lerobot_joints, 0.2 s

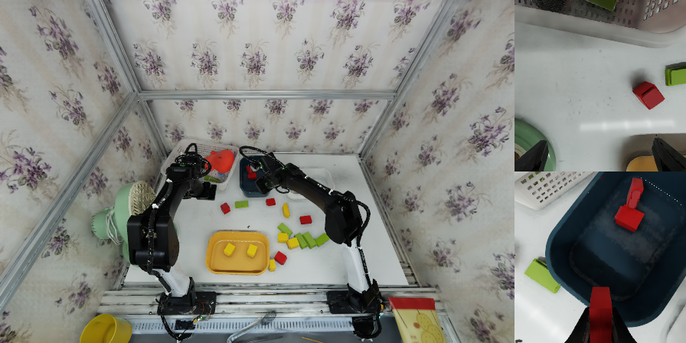R joints 35 130 112 -43 0 -2, 447 30 108, 41 32 -85, 62 -78 1, 15. L joints -3 99 83 -60 1 1, 369 287 141, 26 -1 -97, -5 -100 0, 89. Camera -123 64 889, 64 -1 -77, -1 -100 1
{"right_j1.pos": 34.9, "right_j2.pos": 129.5, "right_j3.pos": 112.4, "right_j4.pos": -43.0, "right_j5.pos": -0.1, "right_j6.pos": -2.5, "right_grip.pos": 17, "left_j1.pos": -3.3, "left_j2.pos": 98.7, "left_j3.pos": 82.9, "left_j4.pos": -59.8, "left_j5.pos": 0.8, "left_j6.pos": 0.8, "left_grip.pos": 100}

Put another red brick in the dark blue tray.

{"right_j1.pos": 33.9, "right_j2.pos": 133.4, "right_j3.pos": 117.8, "right_j4.pos": -37.3, "right_j5.pos": 1.3, "right_j6.pos": -0.5, "right_grip.pos": 0, "left_j1.pos": -3.3, "left_j2.pos": 98.7, "left_j3.pos": 82.9, "left_j4.pos": -59.8, "left_j5.pos": 0.8, "left_j6.pos": 0.8, "left_grip.pos": 100}
